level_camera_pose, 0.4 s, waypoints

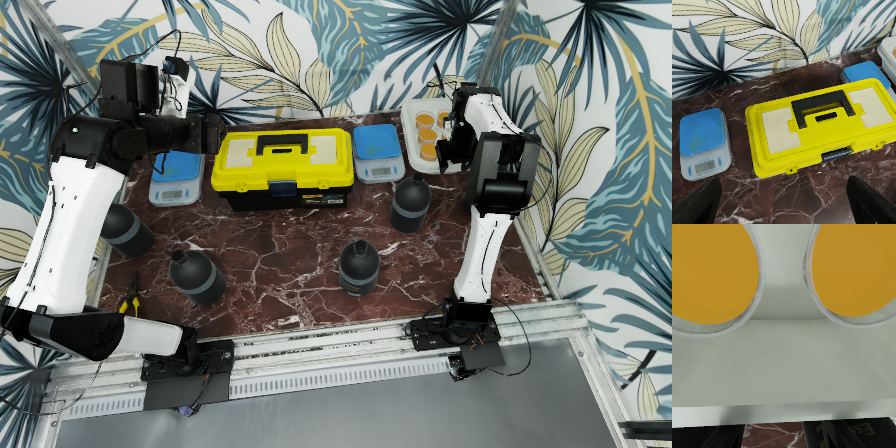R 306 766 631, 7 100 4, 99 -7 8, 52. L -271 484 507, 16 64 75, 98 0 -21, 86. Camera 852, -2 86 51, 100 2 0
R577691408507600504599493508052 L432621377516564575598500479086

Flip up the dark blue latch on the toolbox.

R577691409508600506599492509053
